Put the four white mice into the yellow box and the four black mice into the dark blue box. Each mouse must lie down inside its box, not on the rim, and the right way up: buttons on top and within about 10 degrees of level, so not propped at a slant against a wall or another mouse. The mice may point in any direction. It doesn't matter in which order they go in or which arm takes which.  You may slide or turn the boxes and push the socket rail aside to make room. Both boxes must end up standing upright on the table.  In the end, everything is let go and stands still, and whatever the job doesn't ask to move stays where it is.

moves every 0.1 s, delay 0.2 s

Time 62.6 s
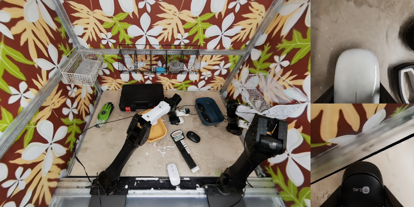C551 R640684341550586488458512410060 L540692362537593501513496401055

R492472517508483498500 L491447499503481500500
R490480521510478499500 L489454497502481501500
R488486525512475500500 L488465496501481501500
R487487531511473501500 L486477495500480502500
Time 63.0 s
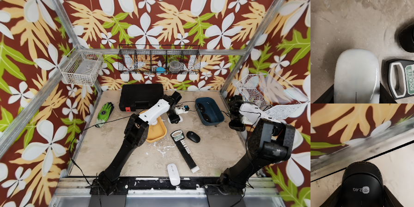C551 R640675344552585498469517407060 L537682361534594505529495404055

R486485536509473501500 L485483495499480503500
R487484536501477502500 L487483497501480502500
R487485531493481502500 L488481498502480501500
R489485528486486503500 L488479498503480500500
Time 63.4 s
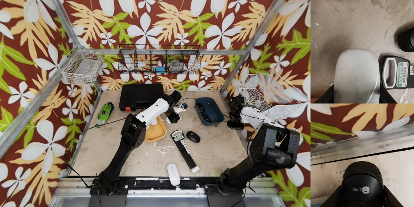C551 R637675348547587512490519402060 L533680358529596507545493411055

R489492519480489504500 L490477500505480499500
R488497509476492505500 L491478502505479498500
R488498501474494506500 L491480502506479498500
R486497501475492506500 L491481502506479498500
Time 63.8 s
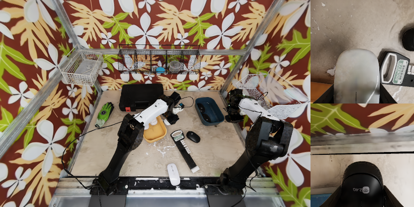C551 R636672358544590505500505400060 L528679355523597509560493420055

R485496502477489507500 L490482502506480498500
R483495504487484508500 L490481502506480498500
R482495507496480509500 L490481503507479498500
R482495511503477510500 L490481502507479498500
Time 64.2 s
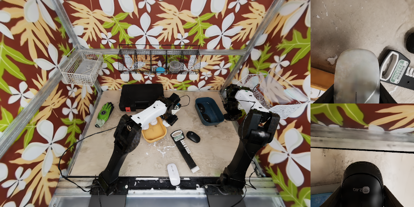C551 R634672361539592490509485402060 L525678353520597513573494431055

R482492518508475510500 L490482502507479498500
R483487526511474510500 L490482502507479498500
R484483531512474510500 L489483502507479498500
R484484533511473508500 L488484502508479497500
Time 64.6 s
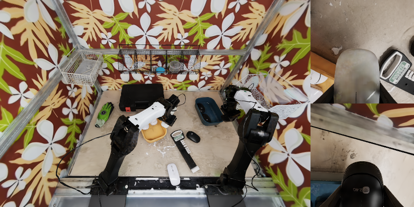C551 R630675362531595493528484405060 L522677352516597516582496443055

R483485533510472507500 L487484502508479497500
R484484535510471505500 L488484502508479497500
R484483537510471503500 L489483503509479497500
R484485538510471502500 L489485503509479497500
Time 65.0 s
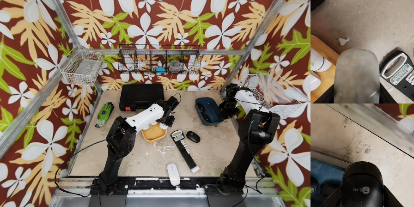C551 R625675367522598503552491415060 L518677350512597519591497459055

R484489538509471501500 L487486502509479497500
R481494538508470500500 L487487502509479497500
R480496538508469500500 L487487503510479497500
R479496538508469499500 L487486503510479497500
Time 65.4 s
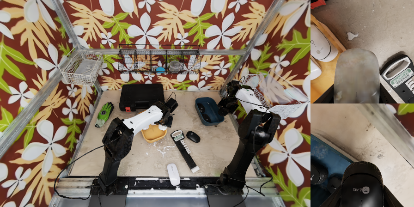C551 R622672375517598514574497433060 L514676348508597524597497477055

R480494539509470499500 L487486503510479497500
R480493540510470498500 L486486502510479497500
R480493540511470498500 L486487502511479497500
R479493539511470498500 L485488502511479496500
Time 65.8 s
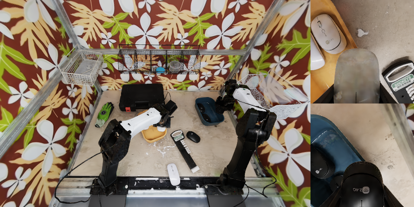C551 R619674380513597519588498452060 L511676347505596527600497492055

R479493540511470497500 L485489502511479496500
R480493540512471497500 L486489503511480496500
R480494537512474497500 L487489504511482497500
R482494534511477498500 L489489504511484497500
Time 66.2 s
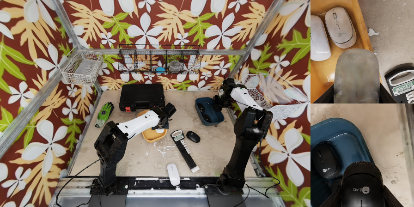C551 R615674388509596527598497479060 L507676345500595532599496511055

R483494531511481498500 L490490504510486497500
R484495529510484498500 L491490505509488497500
R485495527510486499500 L492491505509490498500
R485496526509487499500 L493491505509490498500
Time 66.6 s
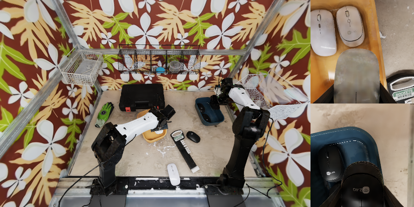C551 R613675392506594532600495497060 L505677344498594534597494522055

R485497525509487499500 L492491504509491498500
R485497524509488500500 L492490504509492498500
R486494522508491500500 L493489505508493499500
R487494519507493501500 L495488506508495499500
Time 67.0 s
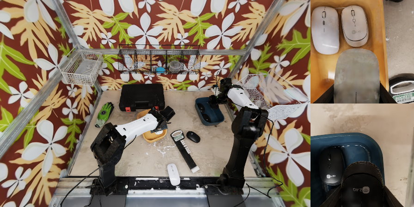C551 R612677394505594535600493505060 L504678343497593536596492528055

R488494517506495501500 L496489506508496500500
R488493517507496502500 L496489506507497500500
R488492517507497502500 L496489506507497500500
R489491517507497502500 L496490505506497500500
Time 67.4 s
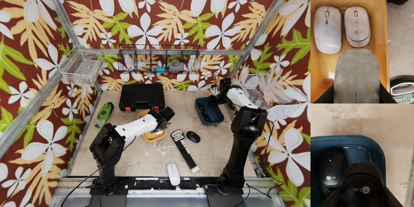C551 R611677395504593535599492509060 L503677343497593537595492530055

R490492514506497502500 L497493504504498500500
R494494510504498501500 L498498502
R498497505
R500499502 L500502499
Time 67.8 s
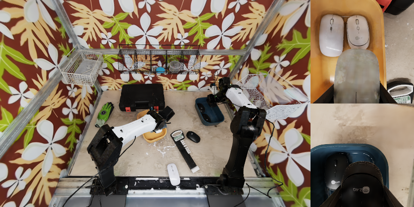C551 R608676399502592540599493511060 L502674345496591542594489532055

hold
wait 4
R501513500 L504516499500499500500
R501524501 L507527498500498499500
R500533501 L509535498500497499500
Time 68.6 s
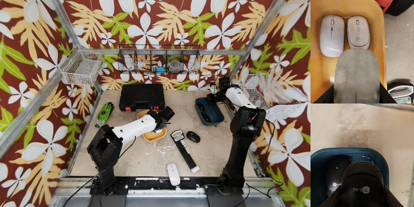C551 R608675400501591541599493512060 L502675345496590543594489532055

R500531498 L507531500499497500500
R501528499 L506529503
R502521501 L504526503
R502519501 L503526501
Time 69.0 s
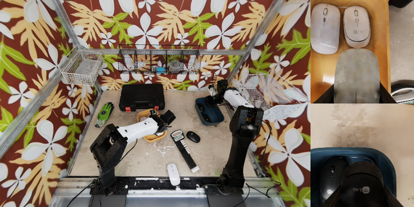C551 R608682400501591541599493512060 L504681344496591542593488534055

R502520499 L503526500
R502520497 L502523500
R502519497 L502520501
R503517497 L501519501
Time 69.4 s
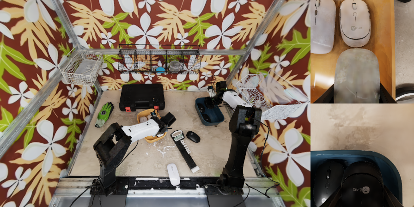C551 R608687402501591542599493512060 L506687344497590543593487534055

R503517497 L500520500
R503517496 L500521499499500503500
R503515495 L499519499499500503500
R503513494 L499516499499499503500
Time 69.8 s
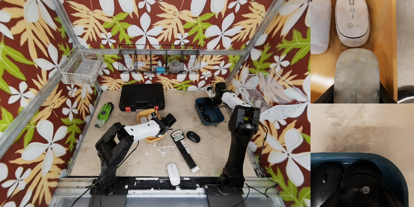C551 R608689403501590543599493512060 L506689344497590543593487534055

R503510494 L499514499
R503510493 L499515498498500502500
R503509493 L499515498498500502500
R503509493 L499515498498500502500
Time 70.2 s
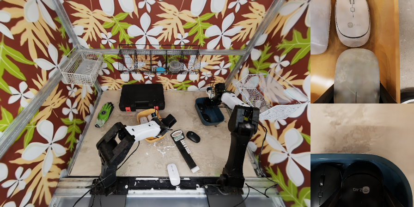C551 R608690403501590543599493512060 L506689344496590544593487535055

R502507494 L498514498497500502500
R501503497 L498511496497501502500
R501503497 L497509495497501502500
R500503496 L497508495497501502500
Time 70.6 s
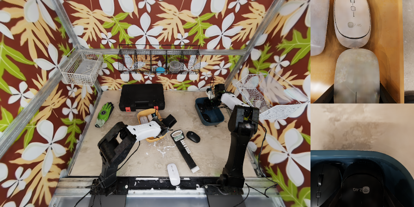C551 R608692402501591542599493512060 L507691345496589545592486536055

R500503496 L497507495497501502500
R500503496 L498506495497501502500
R500502496 L498506495497501502500
R500500498 L498505495497501501500
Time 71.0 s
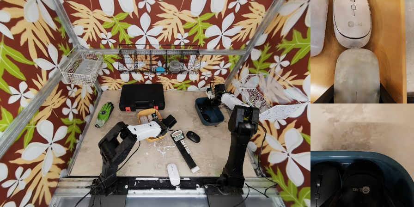C551 R608692402501591542599493512060 L507692345496589545592486536055

R500500498 L499503496497501501500
R500500498 L499503496497501501500
R500500498 L499503496497501501500
R500500498499500500514 L499502496497501501514
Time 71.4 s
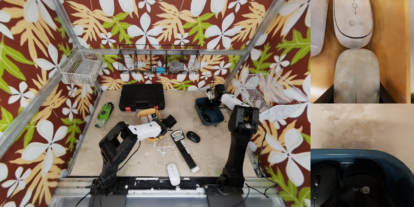C551 R608692402501591542599493512060 L506692345495589545592487536055

R500500498499500500506 L499502497498501501507
R500500498 L500501498
hold
R501498501
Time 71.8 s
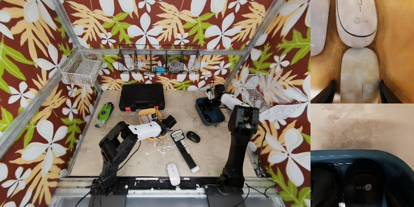C551 R608693401501591541599493513068 L506693345494590544593489536064

R501498502
R501498502
R501474502 L500478499
R501450502 L500457499
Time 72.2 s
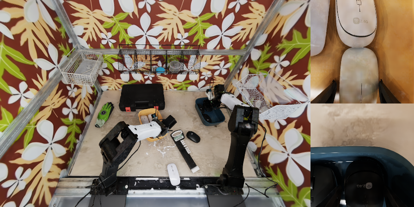C551 R608693401501592540599493513066 L506693345494590544593488536063

R499439500 L502441498
R497436500503499499500 L505428500502501497500
R488455483500495498500 L507438496503500496500
R481469472497491496500 L505452492503499496500
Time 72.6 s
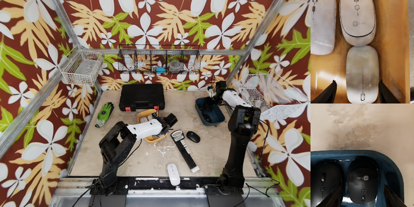C551 R608684401501592539599493513066 L506688342491592538594495535062

R482477472498491496500 L502469491503498497500
R476482472497489495500 L505477483501498497500
R474484472498488495500 L509477479501497496500
R472485467497487495500 L513477473500497496500
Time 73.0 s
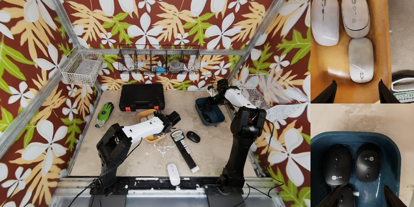C551 R604678391501595533598492520066 L507680337490594533595499531062

R479483475499490496500 L511476481502496495500
R479482477500489496500 L511475481501496495500
R479484475499489495500 L512476480501495494500
R475487467497487495500 L515477474499496495500
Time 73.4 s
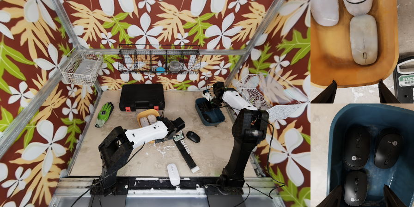C551 R597678381500597526594491532066 L510681326488596526596504529062

R479486475498489496500 L513478480501496494500
R479486474498489497500 L512481480500496495500
R479488472498489497500 L512485479499496495500
R475491464496487497500 L514487473498496496500
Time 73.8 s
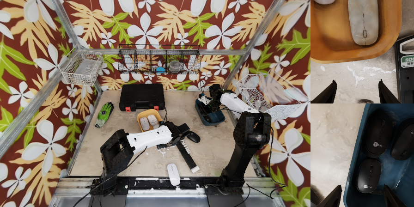C551 R590677372500598520590491543066 L513680316488597520596507527062

R479489473498489498500 L513488480499496495500
R479490473498489498500 L513490479499496496500
R479493471498489498500 L513493478498496497500
R475495465496487498500 L515495473496496498500
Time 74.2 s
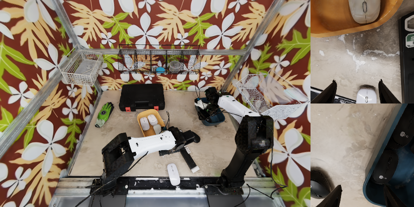C551 R584677362501599514584492553066 L516680307488598515597508525062

R479493473498490498500 L514494478498496497500
R480496474498490499500 L513494478497496497500
R480501471497490499500 L513494477497496497500
R478504467496488499500 L514495473496496497500
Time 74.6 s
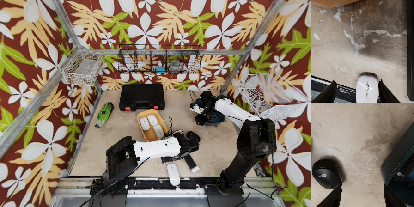C551 R576678352501600509577494563066 L519682296486599507597512523062

R480502474498490500500 L514495478497496497500
R483500479499491500500 L512494482498496497500
R486499483499493501500 L512493486499496496500
R486500484499493501500 L511492488499496496500
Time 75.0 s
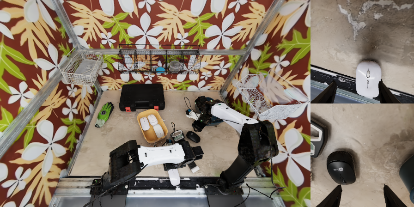C551 R571682342502600502570497572066 L522684286484599500597515520062

R487499486500494501500 L511492489500496496500
R488498488500495501500 L510492493500496497500
R489497491501496502500 L509492495501496497500
R490496493501496502500 L509492497501496497500
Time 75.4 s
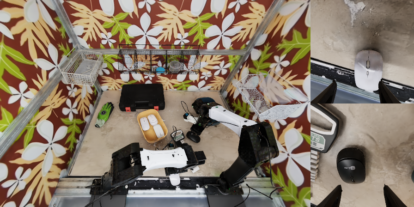C551 R568684337503600498565499576066 L523685280484599496597516519062

R491497492501497502500 L508491498502496497500
R490496493502497502500 L509491498502496496500
R489496493502497503500 L508491498502496496500
R490495496502497503500 L508491500502496496500
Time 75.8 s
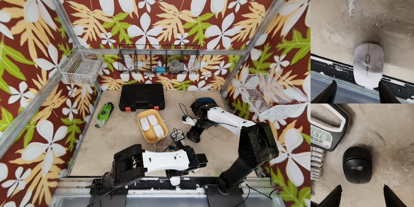C551 R567685334504600497563500578066 L524686278484598494597517519062

R492495499503498503500 L507491503502496496500
R493494501503499503500 L507491505503496497500
R494494501503499503500 L507491506503496497500
R494494501503499503500 L507490506504496496500
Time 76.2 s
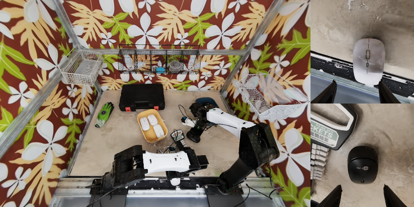C551 R566685332504600496562501578066 L524686276484598493597517518062

R494493501503499503500 L506490506504496496500
R495494501502499502500 L505490506504497497500
R496497501 L505491506503498497500
R498499501 L503492505503499497500
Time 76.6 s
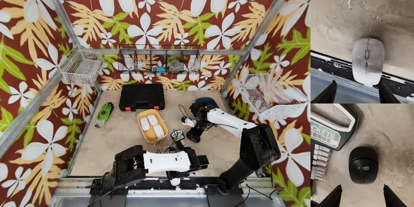C551 R565684333502600498562500579066 L525686276484598493596517521062

L500494504
L499495503
L499496502
L499498501
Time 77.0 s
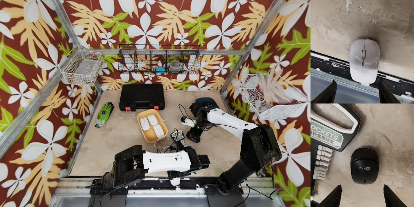C551 R564684333501600498561501579066 L526684277486599495596515522062

hold
L498502500
L499502499
L499502499
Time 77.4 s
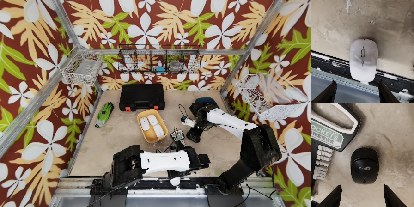C551 R564684333501600498561501579066 L526683278487599496597513522062

hold
hold
hold
hold
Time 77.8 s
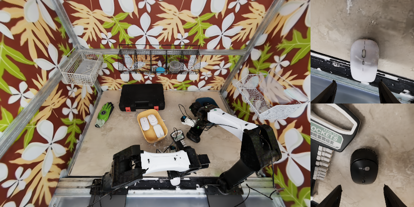C551 R564683333501600499561500579066 L526683277487599495596514522062

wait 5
R501512500500500500515 L502510499500500500514
R502520501500501500515 L504517499500500500514
R502525502500501500509 L505521499500500500508
R503526500 L506523499
R502522501 L505524499
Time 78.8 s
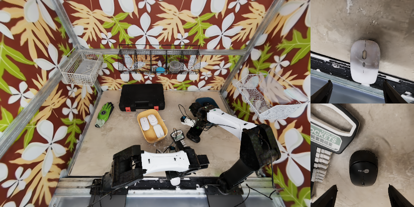C551 R564686333501600499561500579080 L526685277487599495597513522076

R502519501 L503524499
R502517500 L503522499
R502516499 L503520499
R502515499 L503520499
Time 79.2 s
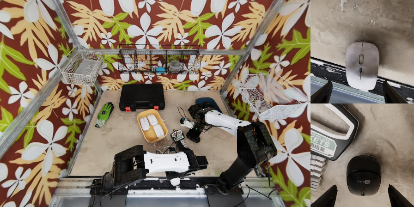C551 R564691334501600499561500579080 L526689277488599495597513522076

R503515499 L502520499
R503514498 L501519499
R503512497 L501516499
R503509497 L501513499
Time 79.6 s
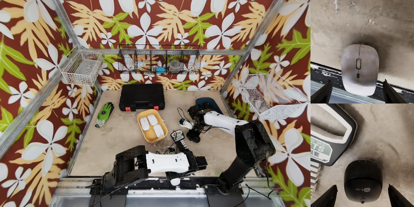C551 R564694334501600499561500579080 L527692277488599496597512522076

R503507498 L501511499
R503507497 L500510499
R503507496 L500510499
R503506497 L500509499
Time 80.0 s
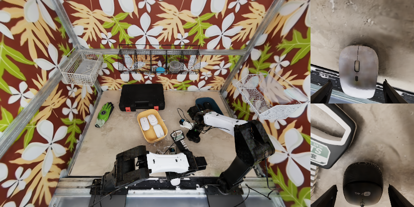C551 R564695334501600500561500579080 L527693277489599496597512522076

R502503498 L500505499
hold
hold
hold
